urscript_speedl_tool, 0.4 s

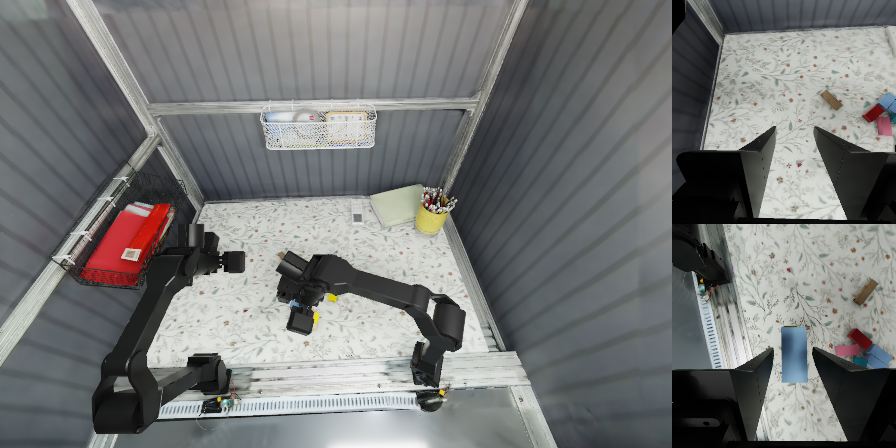R -109 710 284, -37 93 7, 19 0 98, 45. L -363 682 412, 0 82 58, 100 0 0, 44. Camera 892, -1 78 63, 100 2 0

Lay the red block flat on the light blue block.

speedl(in_tool([-0.009, 0.024, -0.079, -0.03, -0.01, 0.08]), a=5) # right
rq_move(123) # right
speedl(in_tool([0.000, 0.000, 0.000, 0.00, 0.00, 0.00]), a=5) # left
rq_move(122) # left
